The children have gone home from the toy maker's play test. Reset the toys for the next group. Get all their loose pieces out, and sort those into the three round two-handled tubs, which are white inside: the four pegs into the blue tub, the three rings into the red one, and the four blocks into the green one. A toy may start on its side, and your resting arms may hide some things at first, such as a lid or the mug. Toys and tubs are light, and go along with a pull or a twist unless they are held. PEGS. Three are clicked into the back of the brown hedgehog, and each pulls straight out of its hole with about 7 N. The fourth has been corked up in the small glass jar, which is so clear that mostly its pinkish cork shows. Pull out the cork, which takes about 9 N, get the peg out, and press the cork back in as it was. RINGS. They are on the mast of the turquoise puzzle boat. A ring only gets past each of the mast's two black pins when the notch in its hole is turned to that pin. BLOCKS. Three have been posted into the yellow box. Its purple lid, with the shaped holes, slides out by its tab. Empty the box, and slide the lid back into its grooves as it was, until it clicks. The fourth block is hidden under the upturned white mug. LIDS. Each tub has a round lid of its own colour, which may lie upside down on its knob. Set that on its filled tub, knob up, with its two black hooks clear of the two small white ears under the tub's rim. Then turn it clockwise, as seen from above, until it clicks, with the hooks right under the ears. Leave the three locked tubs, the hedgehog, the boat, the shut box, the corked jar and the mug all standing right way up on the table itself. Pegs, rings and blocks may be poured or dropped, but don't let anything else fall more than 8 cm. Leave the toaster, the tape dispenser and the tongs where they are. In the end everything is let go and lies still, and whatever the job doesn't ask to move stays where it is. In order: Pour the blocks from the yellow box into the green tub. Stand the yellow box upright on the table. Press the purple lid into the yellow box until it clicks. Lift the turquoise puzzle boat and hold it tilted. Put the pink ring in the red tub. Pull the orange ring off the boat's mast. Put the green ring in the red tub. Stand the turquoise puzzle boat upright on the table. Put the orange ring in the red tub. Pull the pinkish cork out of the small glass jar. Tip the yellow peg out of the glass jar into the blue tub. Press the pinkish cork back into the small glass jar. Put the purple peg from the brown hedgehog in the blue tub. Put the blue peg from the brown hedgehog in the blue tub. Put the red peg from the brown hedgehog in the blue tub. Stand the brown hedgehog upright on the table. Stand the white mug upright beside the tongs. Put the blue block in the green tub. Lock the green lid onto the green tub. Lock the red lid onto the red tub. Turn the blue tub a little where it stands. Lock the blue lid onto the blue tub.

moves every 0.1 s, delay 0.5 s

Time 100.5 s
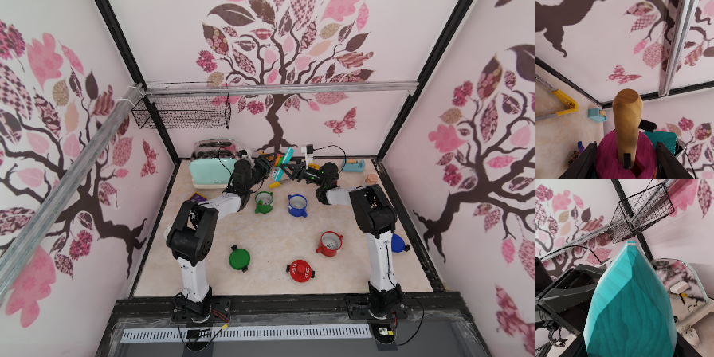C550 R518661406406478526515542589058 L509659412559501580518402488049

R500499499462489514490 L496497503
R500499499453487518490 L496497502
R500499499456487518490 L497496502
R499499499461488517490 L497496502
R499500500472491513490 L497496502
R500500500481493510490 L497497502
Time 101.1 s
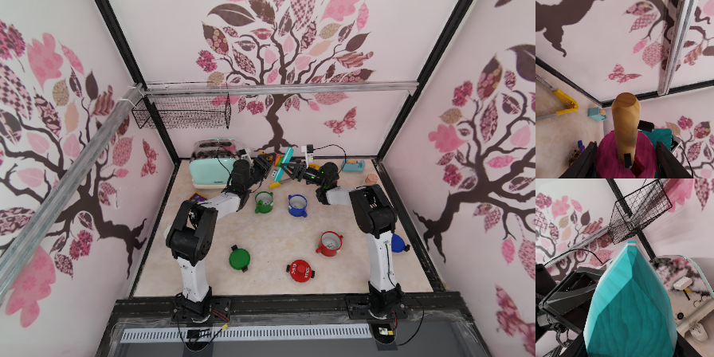C550 R518661407406477526509558581058 L509659412560501580518402488049

R500500501489496506490 L498496502
R500499501495498504490 L500496501
R499499501499498503490 L500497501
L500497500
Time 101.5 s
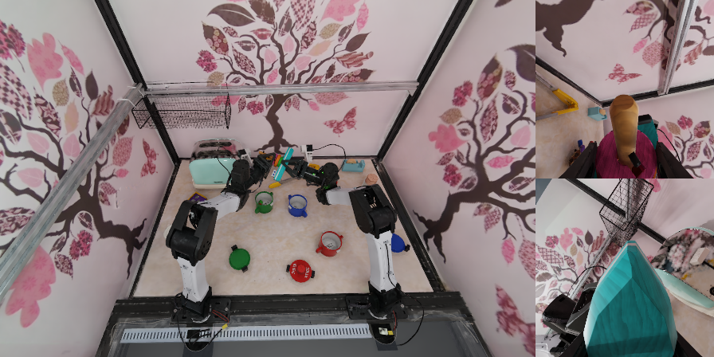C550 R518661407407474526491585551058 L508659412561501579518402488049

L500498500
L500498500
R499498500 L500497500
R499498499 L500497500
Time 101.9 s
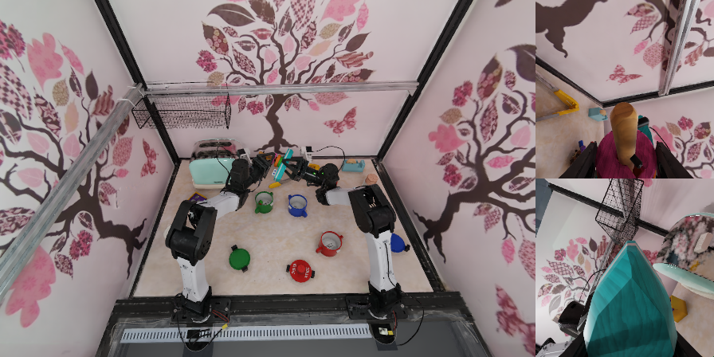C550 R518662407408473527486590542058 L508659412561501580518402488049

L500497500
hold
hold
hold
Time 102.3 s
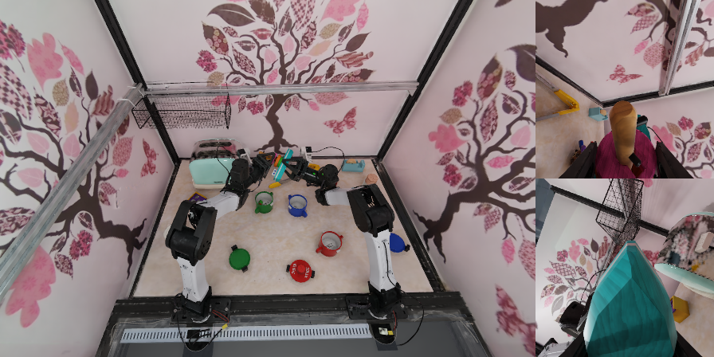C550 R518662407408471526484589542058 L508659412561502580518402488049

L496498501500501500490
L491498502500503499490
L486497504
L483496506
